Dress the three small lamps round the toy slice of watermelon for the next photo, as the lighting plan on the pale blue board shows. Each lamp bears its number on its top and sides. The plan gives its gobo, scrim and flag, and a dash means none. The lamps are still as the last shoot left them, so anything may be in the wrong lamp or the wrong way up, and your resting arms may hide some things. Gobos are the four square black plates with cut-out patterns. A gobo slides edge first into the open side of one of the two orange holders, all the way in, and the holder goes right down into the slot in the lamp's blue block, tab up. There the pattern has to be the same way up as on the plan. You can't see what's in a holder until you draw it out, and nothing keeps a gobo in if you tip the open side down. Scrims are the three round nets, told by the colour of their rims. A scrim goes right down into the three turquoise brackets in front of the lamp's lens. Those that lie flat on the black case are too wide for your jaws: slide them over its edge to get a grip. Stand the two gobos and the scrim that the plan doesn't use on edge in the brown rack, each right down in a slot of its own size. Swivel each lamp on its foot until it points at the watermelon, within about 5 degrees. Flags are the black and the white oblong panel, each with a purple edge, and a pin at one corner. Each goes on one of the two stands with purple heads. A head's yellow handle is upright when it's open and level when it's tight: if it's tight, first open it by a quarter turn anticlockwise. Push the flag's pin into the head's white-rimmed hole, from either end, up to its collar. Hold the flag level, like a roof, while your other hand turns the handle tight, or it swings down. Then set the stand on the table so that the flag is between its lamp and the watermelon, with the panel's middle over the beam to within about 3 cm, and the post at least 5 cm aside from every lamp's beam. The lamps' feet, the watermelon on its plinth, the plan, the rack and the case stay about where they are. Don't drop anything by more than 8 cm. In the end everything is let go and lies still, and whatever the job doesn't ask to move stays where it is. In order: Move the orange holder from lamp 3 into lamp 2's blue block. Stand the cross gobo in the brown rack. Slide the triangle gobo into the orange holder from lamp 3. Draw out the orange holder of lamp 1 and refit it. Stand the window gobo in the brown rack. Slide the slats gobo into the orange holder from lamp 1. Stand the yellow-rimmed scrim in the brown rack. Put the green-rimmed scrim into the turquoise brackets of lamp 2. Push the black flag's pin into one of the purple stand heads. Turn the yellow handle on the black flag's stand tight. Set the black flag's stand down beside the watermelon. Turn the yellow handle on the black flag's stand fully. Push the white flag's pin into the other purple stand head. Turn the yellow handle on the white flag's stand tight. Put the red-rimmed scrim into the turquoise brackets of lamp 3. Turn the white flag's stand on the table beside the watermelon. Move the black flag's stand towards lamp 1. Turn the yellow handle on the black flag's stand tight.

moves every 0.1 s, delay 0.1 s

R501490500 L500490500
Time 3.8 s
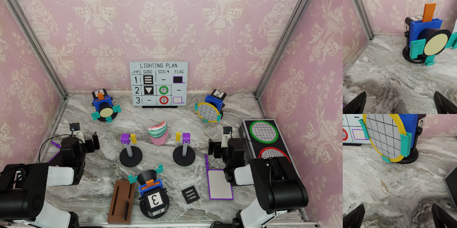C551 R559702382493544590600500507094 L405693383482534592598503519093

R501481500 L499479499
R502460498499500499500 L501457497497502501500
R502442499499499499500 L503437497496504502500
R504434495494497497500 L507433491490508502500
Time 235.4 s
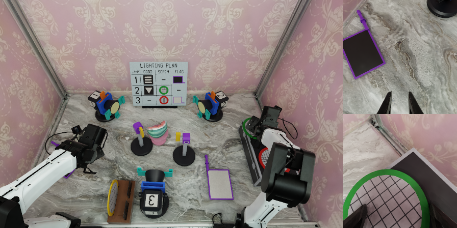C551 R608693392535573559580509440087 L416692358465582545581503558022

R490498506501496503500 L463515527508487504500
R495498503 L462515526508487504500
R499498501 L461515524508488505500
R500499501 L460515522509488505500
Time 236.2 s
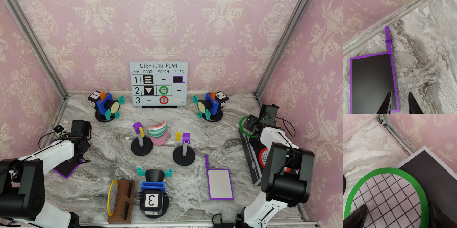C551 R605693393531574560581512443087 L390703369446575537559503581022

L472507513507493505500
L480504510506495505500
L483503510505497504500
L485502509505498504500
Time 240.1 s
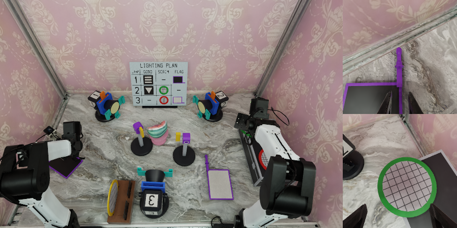C551 R591683389528576559593494463087 L375709374436568536548500588022

R508480488497497467493
R510477491499497466493
R510475493501497466491
R511473495502497466494
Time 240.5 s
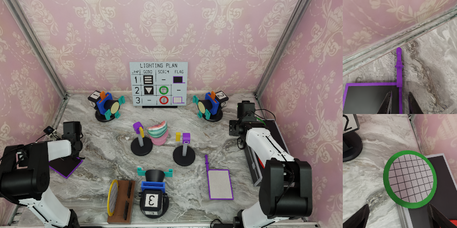C551 R585686386537574556593470478080 L375709374435568536548500588022

R511472497503497466492
R511471498504498467494
R511472498504498467492
R510471499505499467494
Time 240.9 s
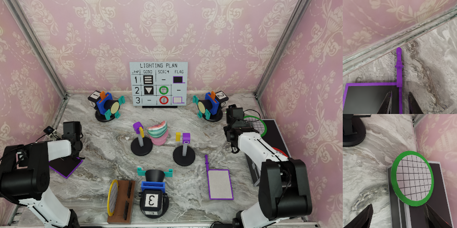C551 R581687385546567557585448493070 L375709374435568536548500588022

R510472499505500466491
R509473500505500466494
R509476500504501466490
R508479499503502467493
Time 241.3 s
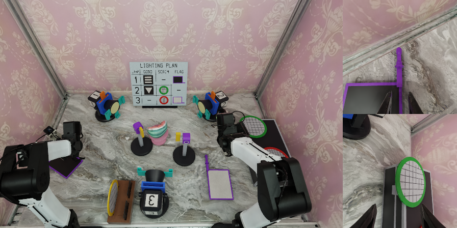C551 R578687385554556562569428504059 L375709374435568536548500588022

R507482499503503467489
R506482498504503467492
R505484498505504467486
R505485498505505467490
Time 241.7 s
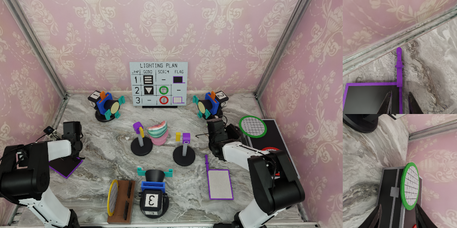C551 R574691385561545566547413515044 L375709374436568535548500588022

R508489502507506469485
R512490504509507473489
R515488504511508477494
R519480505513509484500
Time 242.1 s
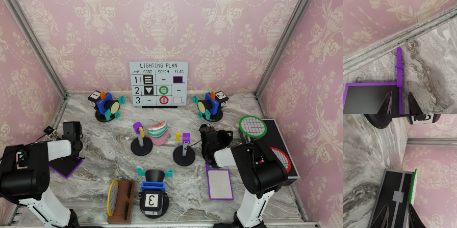C551 R572699387566531569522405522027 L375709374436568535548500588022

R521472505514510489500
R524470503514511493500
R525474501512512495500
R525479499510511496500
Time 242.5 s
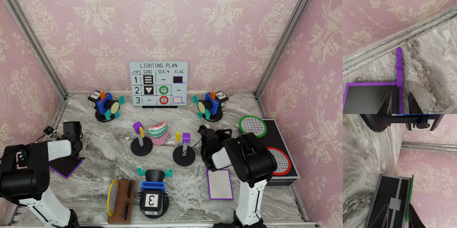C551 R573699390566522571513403519027 L375709374436568535548500588022

R523481499509511497500
R521481501509510497500
R520482501509510497500
R518481500509509498500
